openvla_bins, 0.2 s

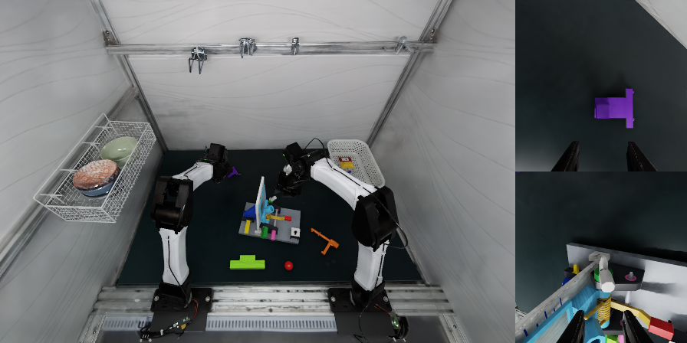R 89 88 860, -42 52 75, 89 40 22, 31. L -162 3 1027, 9 8 99, 82 -57 -3, 42. Camera 862, -1 -65 -76

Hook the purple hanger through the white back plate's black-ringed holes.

128 128 128 128 128 128 84 129 131 141 127 128 128 114
